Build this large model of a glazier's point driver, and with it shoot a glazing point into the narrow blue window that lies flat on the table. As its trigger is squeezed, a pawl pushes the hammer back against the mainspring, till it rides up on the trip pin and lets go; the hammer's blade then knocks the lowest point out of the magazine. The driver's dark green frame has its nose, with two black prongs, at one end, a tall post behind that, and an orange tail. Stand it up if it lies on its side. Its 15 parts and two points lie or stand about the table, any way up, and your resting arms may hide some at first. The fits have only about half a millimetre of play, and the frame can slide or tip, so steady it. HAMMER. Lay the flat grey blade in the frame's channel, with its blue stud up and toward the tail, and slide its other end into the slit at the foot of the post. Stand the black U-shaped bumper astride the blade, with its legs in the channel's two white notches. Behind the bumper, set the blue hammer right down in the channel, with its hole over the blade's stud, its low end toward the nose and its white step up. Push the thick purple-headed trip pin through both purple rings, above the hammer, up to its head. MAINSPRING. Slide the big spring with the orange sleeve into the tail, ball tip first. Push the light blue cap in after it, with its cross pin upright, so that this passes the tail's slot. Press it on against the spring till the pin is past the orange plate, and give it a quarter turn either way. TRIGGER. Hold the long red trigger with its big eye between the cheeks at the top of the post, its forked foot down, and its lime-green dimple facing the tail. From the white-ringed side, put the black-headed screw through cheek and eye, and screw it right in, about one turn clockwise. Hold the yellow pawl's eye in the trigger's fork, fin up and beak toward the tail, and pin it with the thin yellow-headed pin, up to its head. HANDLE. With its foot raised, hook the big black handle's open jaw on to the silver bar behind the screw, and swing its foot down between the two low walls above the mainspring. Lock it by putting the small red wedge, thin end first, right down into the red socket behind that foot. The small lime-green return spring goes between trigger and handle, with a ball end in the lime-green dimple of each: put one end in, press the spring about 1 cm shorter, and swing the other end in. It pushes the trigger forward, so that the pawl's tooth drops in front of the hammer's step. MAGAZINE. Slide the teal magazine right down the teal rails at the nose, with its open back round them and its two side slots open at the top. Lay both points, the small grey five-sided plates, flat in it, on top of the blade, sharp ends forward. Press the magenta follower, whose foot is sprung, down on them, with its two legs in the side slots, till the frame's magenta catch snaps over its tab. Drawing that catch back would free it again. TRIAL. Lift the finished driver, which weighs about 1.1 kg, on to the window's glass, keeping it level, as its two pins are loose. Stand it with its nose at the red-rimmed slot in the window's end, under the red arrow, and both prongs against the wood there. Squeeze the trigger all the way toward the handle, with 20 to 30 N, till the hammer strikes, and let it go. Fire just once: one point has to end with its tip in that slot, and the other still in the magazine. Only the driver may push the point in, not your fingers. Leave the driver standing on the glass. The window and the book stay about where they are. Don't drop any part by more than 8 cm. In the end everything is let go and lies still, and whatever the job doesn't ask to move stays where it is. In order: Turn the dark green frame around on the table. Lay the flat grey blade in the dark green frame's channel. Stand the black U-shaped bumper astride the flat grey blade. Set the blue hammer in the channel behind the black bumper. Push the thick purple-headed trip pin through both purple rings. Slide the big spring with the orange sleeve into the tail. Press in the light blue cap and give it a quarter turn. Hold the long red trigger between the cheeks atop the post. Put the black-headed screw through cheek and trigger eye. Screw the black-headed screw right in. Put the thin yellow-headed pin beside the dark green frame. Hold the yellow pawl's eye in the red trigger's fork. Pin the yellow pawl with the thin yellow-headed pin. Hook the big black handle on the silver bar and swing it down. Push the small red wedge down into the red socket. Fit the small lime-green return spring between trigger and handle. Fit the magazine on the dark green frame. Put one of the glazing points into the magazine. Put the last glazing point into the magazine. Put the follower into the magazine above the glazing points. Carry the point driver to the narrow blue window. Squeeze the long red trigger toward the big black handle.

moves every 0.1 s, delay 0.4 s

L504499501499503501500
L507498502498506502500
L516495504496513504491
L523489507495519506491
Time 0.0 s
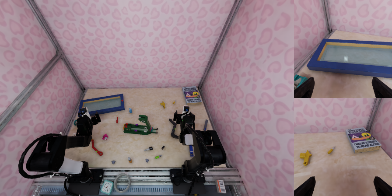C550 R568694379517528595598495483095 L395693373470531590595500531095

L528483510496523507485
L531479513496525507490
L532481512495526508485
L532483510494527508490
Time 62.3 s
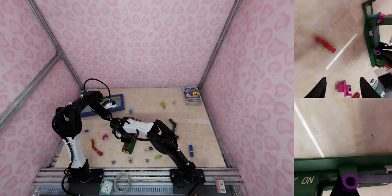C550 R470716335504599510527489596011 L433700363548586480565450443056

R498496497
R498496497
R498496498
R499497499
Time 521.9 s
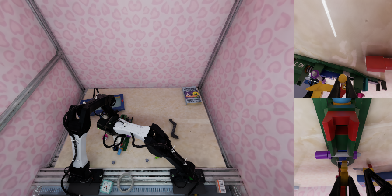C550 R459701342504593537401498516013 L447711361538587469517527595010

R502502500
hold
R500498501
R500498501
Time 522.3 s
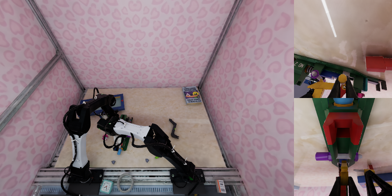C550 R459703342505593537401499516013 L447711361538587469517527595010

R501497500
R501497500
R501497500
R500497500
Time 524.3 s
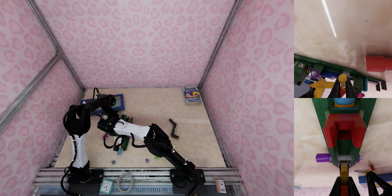C550 R459703342505592538401498517013 L447711361538587469517527595010

R502498504500501500490
R501498503
R500498502
R499498501
R499498502
R499498502
R499498502
R499498502
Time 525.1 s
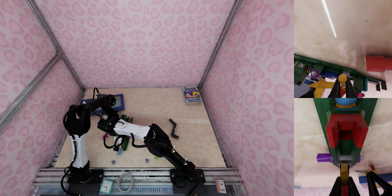C550 R460702342505593538401499517013 L447711361538587469517527595010

R499498502
R499499501
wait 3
R500501502
R501501503
R500502505501500500490
R501503505
R500503505
R499504505502499499490
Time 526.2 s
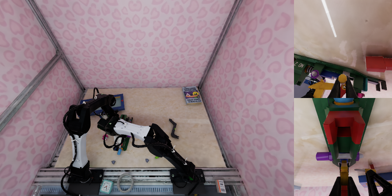C550 R459702343505592538402498517013 L447711361538587469517527595010

R499505506
R499505506
R499506507
R499507507
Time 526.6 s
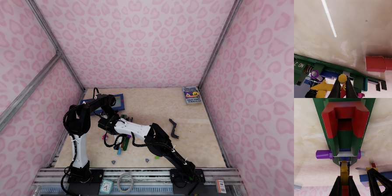C550 R460702344505592538402498519013 L447711361538587469517527595010

R498507505
R498507504
R498507504
R498507504
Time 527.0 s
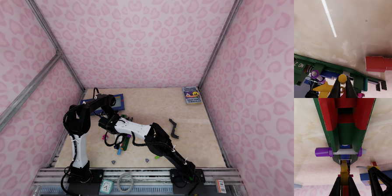C550 R461702346506592539402498519013 L447711361538587469517527595010

R498507504
R498507504
R498507503
R499507503
R499506503
R499506502
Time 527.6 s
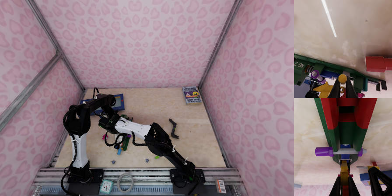C550 R461702346506592539402499518013 L447711361538587469517527595010

R499506502
R500506501
R501505500
R501503496
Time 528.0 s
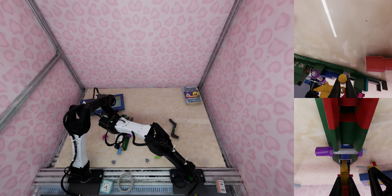C550 R460702346505592539401498517013 L447711361538587469517527595010

R501502493
R501501493
R502501495
R502501496
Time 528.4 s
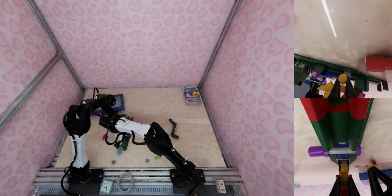C550 R460703348505591541402497518013 L447711361538587469517527595010

R502501496
R501501497
R500501497
R500500498
R500501498
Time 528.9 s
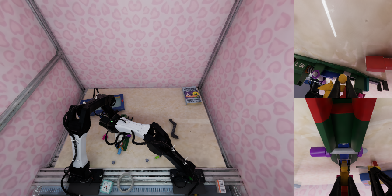C550 R460703348506591540402498518013 L447711361538587469517527595010

hold
hold
hold
R500501498
R499501498
R499501498
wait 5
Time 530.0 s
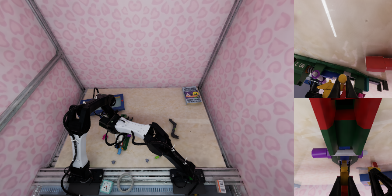C550 R460703347506591540402499517013 L447711361538587469517527595010

R500500502 L501500503500499498492
R500499503 L502499505500498495492
R500499505 L504498507499497493492
R501499506 L506498509499497491492
R500498505 L505499508499497492492
R499498503 L504501507499498494492
R499498503 L503502504499499496492
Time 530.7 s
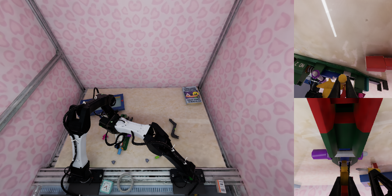C550 R460704347506592540402499518013 L448710361540586469517527595010

R499498503 L502503504499499497492
R499498503 L502503504
R499498503 L502503504
R499498503 L501503504
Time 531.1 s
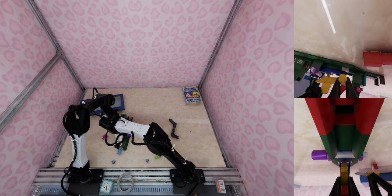C550 R460704347506592539402499518013 L448709362544584469516526595010

R499498503 L500501503
R499498503 L500500502
R500499502
hold
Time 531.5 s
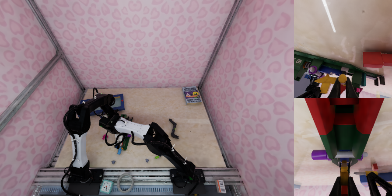C550 R460704347506592540402499517013 L449710363545583469516527595010

hold
hold
R500500501 L503500500
R501500502501499500490 L506501499
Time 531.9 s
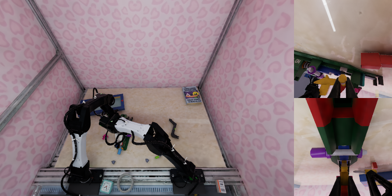C550 R460703348506592540402499517013 L449710363546583469516527595010

R501500502 L507501499500501500492
R501500502 L508501498499500499492
L508501498
L509501498
L508501498
L507501498
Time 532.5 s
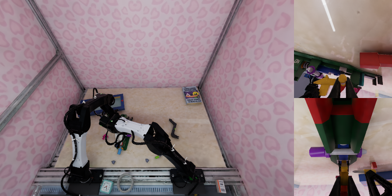C550 R460703348505591540401498516013 L449710364547583470516526595010

L505501498
L505501498
R501498501 L505501498
R501498501 L505501498
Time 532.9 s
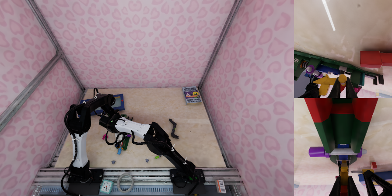C550 R460703348505591540401498516013 L450710364547583469517526595010

R501498500 L504501498
R501498500 L502501499
R501498500
R501498500
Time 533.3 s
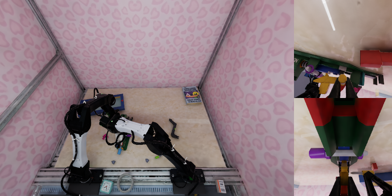C550 R460704348505591540401499516013 L451710364547583469516526595010

R501498500
R501498500
R501498500
R501498501 L501500500
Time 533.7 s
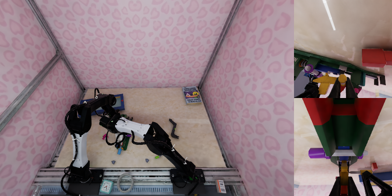C550 R460704348505591540401499516013 L451710363547582469516527595010

R501497501 L502500500
R501497501 L503500500
R501497501 L505500500
R501497501 L504499500
R500497501 L503499500
R500497500 L501499501
R499497500
R499497500
R498497500
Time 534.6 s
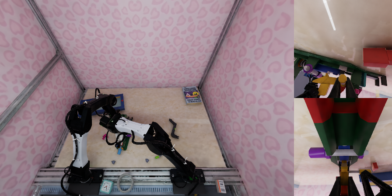C550 R460704349506591540401499516013 L452710363547582468516527595010

R498497500
R498498500
hold
hold
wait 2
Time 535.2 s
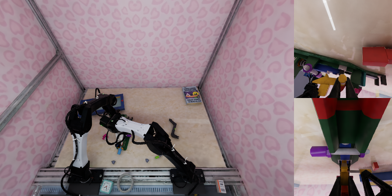C550 R461703349506591540401499516013 L452710363547583469516527595010

L502500499
L503500499499500499492
L504500499
L505501499
L505500498
L506500499
L506500499
L507500499
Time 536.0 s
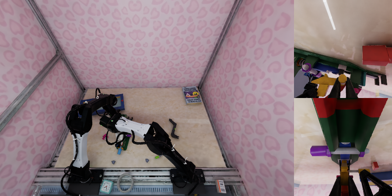C550 R461703349506591540401499516013 L453710363548582468516527595010

L506501499
L504501500
hold
hold
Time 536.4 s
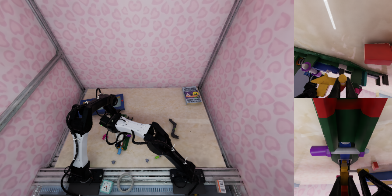C550 R461703349506591540401499516013 L454710363548582468516528595010

hold
L501501500
L503501500
L505501500500500499492
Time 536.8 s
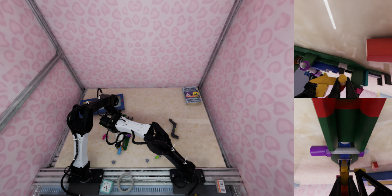C550 R461703349506591540401499516013 L456710363548582468516528595010

L506501499
L507501499
L507501499
L507501499
L506501499
L507501499
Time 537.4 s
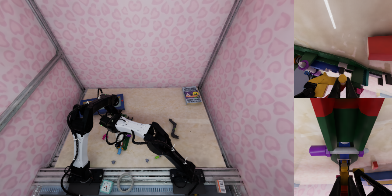C550 R460703349506591541401499516013 L457710363548581468516528595010

L507501499
L506501500
L504501500
L502501500
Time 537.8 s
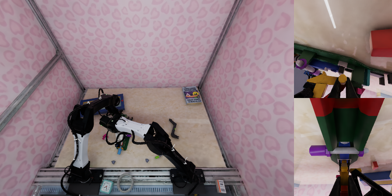C550 R461703349506591541401499516013 L458710362548581468516528595010

L502501500
L502501500
L502501500
hold
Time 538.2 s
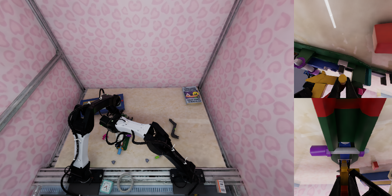C550 R461703349506591540401499516013 L459710362548581468516528595010

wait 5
L501501500500501500514
L501501500500501500510
L501501500500501500507
hold
L498498499
L498498499
L498498499
L498498499
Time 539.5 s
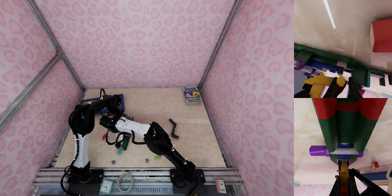C550 R461703349506591540401499517013 L460711362548582468517527595019

L498498499
L498498499
L498498499
L498498499
L499498499
L499499498
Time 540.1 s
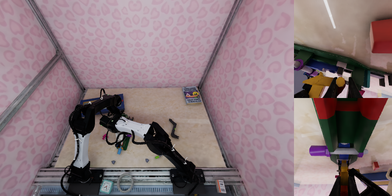C550 R461703349506591540401500517013 L460711362548582468517528595019

L500499499
hold
L495492502
L490486506500499500500
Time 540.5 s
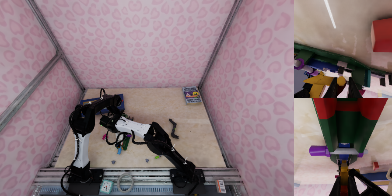C550 R461703349506591540401500517013 L460711362548581467517528594019

L486481508
L483480509
L486487504
L491494500
L494500497
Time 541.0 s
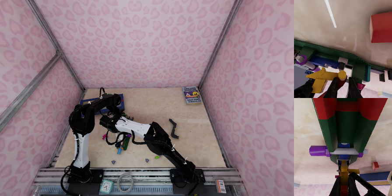C550 R461703349506591540401499516013 L459707364549581468517527595019

L495502498
L496502500
L496502501
L496502501
